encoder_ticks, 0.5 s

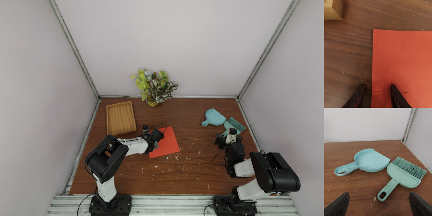R joints -1 90 9 66 8 2, 347 -334 93, 95 -15 -28, -15 -99 2, 88. L joints -38 103 51 -15 -25 -47, 334 139 15, 53 13 -84, 25 -97 1, 40. Camera -107 52 893, 64 0 -77, 0 -100 0
2040,3072,2146,2801,2136,2071,88,1615,3224,2627,1880,1758,1514,40

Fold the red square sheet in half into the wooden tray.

2040,3072,2146,2801,2136,2071,88,1615,3224,2626,1877,1759,1513,0
